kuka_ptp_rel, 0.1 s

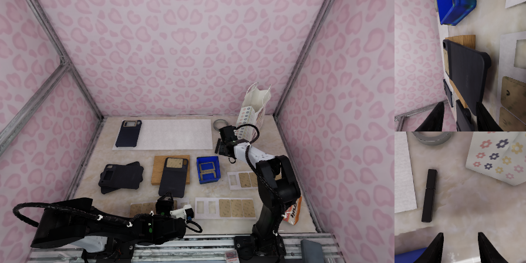R joints 16 103 67 -23 15 24, 427 -224 75, 53 -11 -84, -20 -98 0, 42. L joints -83 85 28 -3 -63 31, 178 67 80, 91 -11 -41, -41 2 -91, 41. Camera -118 -55 890, 64 0 -77, -1 -100 0

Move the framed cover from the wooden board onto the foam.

R: PTP_REL {A1 0.50, A2 1.35, A3 1.30, A4 -0.78, A5 0.05, A6 0.62}
R: GRIP(29.8)
L: PTP_REL {A1 -0.06, A2 1.71, A3 -0.62, A4 3.42, A5 -0.64, A6 0.53}
L: GRIP(41.7)
